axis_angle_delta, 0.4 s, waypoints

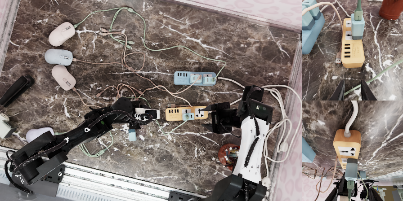R 337 -250 108, -16 58 -80, -94 -34 -6, 49. L 303 -75 47, 21 -82 -53, -97 -26 2, 28. Camera 305 -52 1169, 4 0 -100, 24 -97 1

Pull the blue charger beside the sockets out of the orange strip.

right position: 0.0 0.6 -0.8; rotation: 0.50 0.67 -0.55 6.8; gripper: 5.0
left position: -0.4 0.0 1.4; rotation: -0.67 -0.71 0.22 1.6; gripper: 2.9
